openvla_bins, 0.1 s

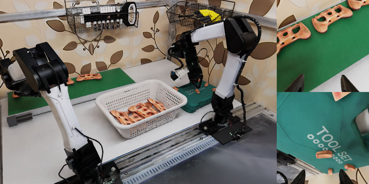R 293 -42 1075, 32 82 48, 6 -52 85, 52. L -466 -3 985, -1 17 99, 100 5 0, 54. Camera 634, -1 -85 -52

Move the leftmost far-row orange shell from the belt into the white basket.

128 128 128 127 128 129 143 117 128 131 133 122 123 152
